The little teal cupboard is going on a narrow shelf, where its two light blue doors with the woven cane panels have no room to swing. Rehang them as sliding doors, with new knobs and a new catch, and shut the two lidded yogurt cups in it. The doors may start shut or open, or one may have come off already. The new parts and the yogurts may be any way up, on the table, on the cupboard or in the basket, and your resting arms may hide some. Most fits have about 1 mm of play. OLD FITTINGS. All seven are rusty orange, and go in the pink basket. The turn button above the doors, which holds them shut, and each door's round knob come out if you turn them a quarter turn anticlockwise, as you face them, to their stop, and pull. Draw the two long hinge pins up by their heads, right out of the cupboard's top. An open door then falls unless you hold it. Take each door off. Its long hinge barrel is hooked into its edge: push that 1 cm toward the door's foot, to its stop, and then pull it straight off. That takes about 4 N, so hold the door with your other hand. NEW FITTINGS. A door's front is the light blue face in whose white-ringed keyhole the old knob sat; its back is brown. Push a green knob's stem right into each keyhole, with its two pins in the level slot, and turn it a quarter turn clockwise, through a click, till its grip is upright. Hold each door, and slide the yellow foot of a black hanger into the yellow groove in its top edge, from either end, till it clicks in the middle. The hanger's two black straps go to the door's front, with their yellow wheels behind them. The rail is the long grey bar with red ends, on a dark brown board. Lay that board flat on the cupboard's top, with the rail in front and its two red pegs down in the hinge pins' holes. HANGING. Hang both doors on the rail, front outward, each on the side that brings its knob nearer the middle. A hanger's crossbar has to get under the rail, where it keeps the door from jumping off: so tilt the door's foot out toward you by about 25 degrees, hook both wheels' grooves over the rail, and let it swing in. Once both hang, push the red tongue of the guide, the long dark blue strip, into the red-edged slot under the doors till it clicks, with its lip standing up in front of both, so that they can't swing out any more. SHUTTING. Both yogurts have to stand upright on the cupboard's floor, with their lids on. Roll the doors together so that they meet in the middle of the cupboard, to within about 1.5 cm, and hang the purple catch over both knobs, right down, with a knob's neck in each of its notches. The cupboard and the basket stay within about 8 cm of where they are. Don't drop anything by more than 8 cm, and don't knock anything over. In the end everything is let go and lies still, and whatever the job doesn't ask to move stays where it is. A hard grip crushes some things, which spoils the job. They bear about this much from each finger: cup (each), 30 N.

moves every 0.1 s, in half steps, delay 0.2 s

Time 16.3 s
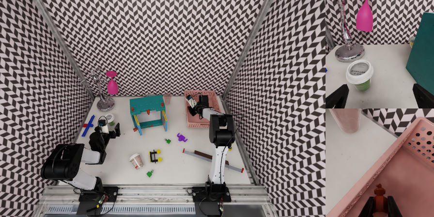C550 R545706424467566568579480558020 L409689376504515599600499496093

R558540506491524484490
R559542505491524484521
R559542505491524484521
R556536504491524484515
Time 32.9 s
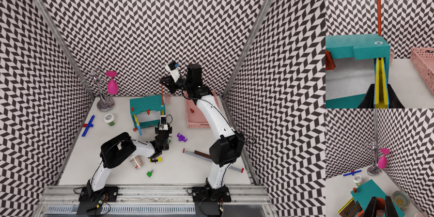C550 R491616396414518547548499588013 L494680380496500600600501504014

hold
hold
hold
hold
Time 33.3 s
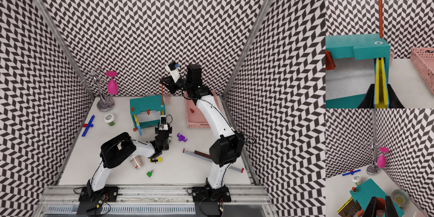C550 R492617396414519548549500587013 L494680380496500600600501504014

hold
R510506494502504487500 L499500498
R522514489504508473500 L500500497
R535518483506510461500 L499496493
R547510478511510451500 L499492490
R557520478511508446500 L497488484
R561524476512506443500 L495484478
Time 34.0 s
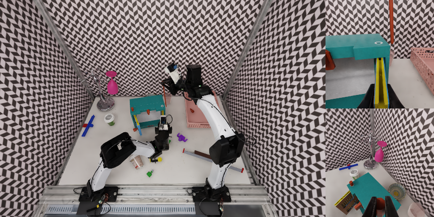C550 R494620396419528551551495586014 L494680380496500600600501504014

R566536478509502440500 L494484465
R566542478506500439500 L496484456
R571552484506496439500 L498484452
R575560486503494439500 L495482451503494495490
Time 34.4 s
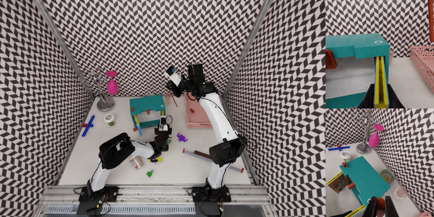C550 R500623392429545554550477584014 L494680378497501600600502503014

R577564489502490441500 L492482454503492495490
R576564490500486442500 L488482455503492495490
R575566489499482443500 L487468454503492492490
R575568489497480444500 L484454451505492490490
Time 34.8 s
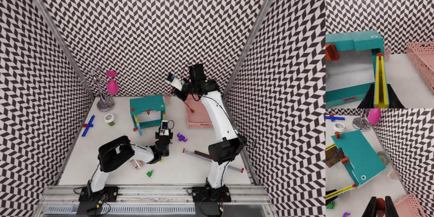C550 R509632391443563553539464585014 L496682371499502600600505501014

R573572490494476447500 L488440452507492489490
R574572492493474448500 L489436454505492488490
R557548493494480463500 L488452468503492492490
R554548493493478464500 L486468480503492495490
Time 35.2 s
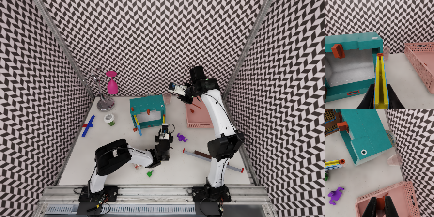C550 R518644391456577546521459589014 L496678364500501600600504500014

R556548494493474464500 L484484490502492496490
R549538495495478470500 L484490493500492497490
R554548496491478468500 L486488493502494496490
R557556496488474468500 L488488495502494496490
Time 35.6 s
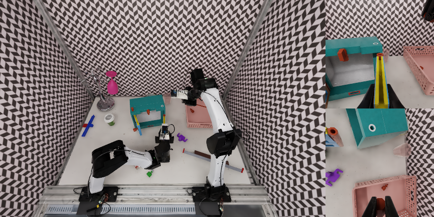C550 R525654391467586539505461592014 L496674362499500600600502501014

R550548494489478472500 L490486495503496495490
R553558497487476472500 L493484495502496493490
R556560497485472470500 L497486497503498495490
R549552495485476476500 L499492498
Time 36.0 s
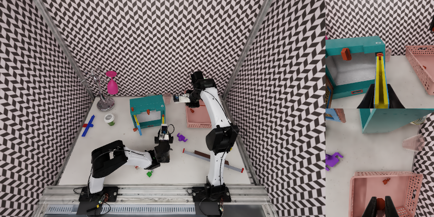C550 R531662392475591532490465593014 L495674361497500600600503503014

R551560496481474474500
R554560496481470474500
R549546495483474477500 L503504500
R551554496481472477500 L503506500
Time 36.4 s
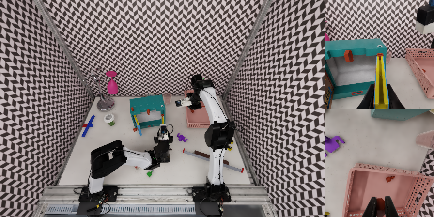C550 R537672394483596524476473593014 L494672361496499600600500504014

R554558496478470477500 L503506500
R549550495479472481500 L501506502
R550556497476472481500 L501506502
R550560500477472483500 L503506500
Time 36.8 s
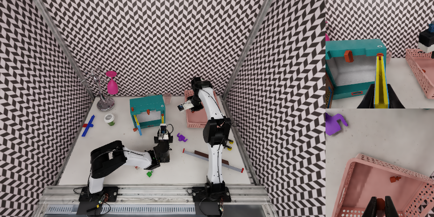C550 R542682396491598515462483591014 L494672361496499600600500504014

R543550498479476484500 L503506500
R535558494484484490500 L503506500
R525554492489490493500 L501504502
R516548494495494497500 L501504502
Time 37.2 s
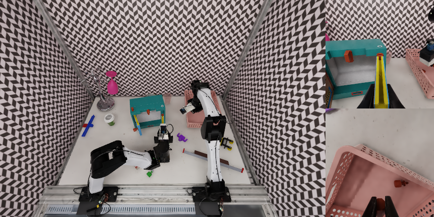C550 R547693400498600507451493587014 L494672361496499600600500504014

R516526500 L501504502
R513512500 L500504500
R513510494499496498500 L500504500
R513510484 L500504500
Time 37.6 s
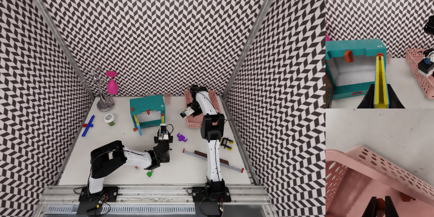C550 R548703400500600504449497586013 L494672361496499600600500504014

R512498487 L500504500
R513500484496498501500 L500504500
R513494484 L500504500
R511490485 L500504500
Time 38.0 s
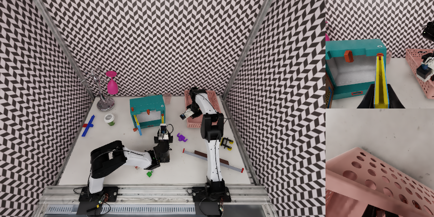C550 R548708400500600503448498586014 L494672361496499600600500504014

R511494482494498500500 L500504500
R511486482
R511480485
R511480485 L500504500
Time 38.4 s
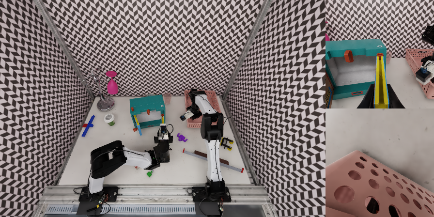C550 R548711399500600502448498586014 L494672361496499600600500504014

R513480484
R513480484
R511480482496498501520
R510480487497500500520
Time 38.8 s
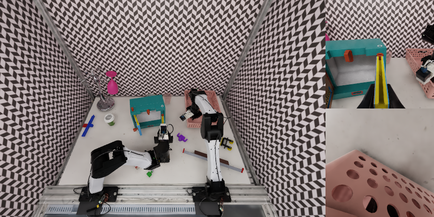C550 R548711399500600502448498585014 L494672361496499600600500504014

R505482490498500501512
R499488493
R497496497
hold
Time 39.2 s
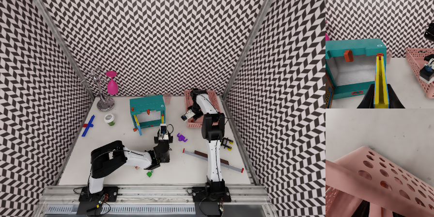C550 R550709398500600501448499585033 L494672361496499600600500504014

R497504500
R497504503
R497504503
R497504503
R497502503
R498502501
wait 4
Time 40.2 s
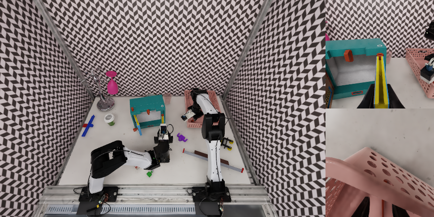C550 R550708397500600501448499585033 L494672361496499600600500504014

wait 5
R501480489494500500500 L500500487499504511490
R500456479489500499500 L499500474498508523490
R494426484494504502500 L499498464498512531490
R488414492497510505500 L497486460499514533490
R485434489495512507500 L497470466501512523490
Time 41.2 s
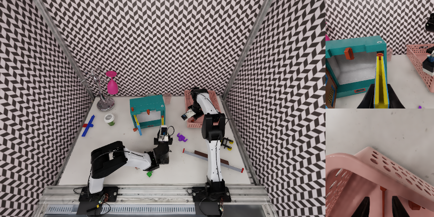C550 R550704397500600501448499585033 L494676359497500600600509503014

R472466471486524515500 L494460463502514524490
R460500450476534521500 L495462457502514530490
R451516439468542524500 L493470448500516537490
R448504442470544526500 L493472446498518541490
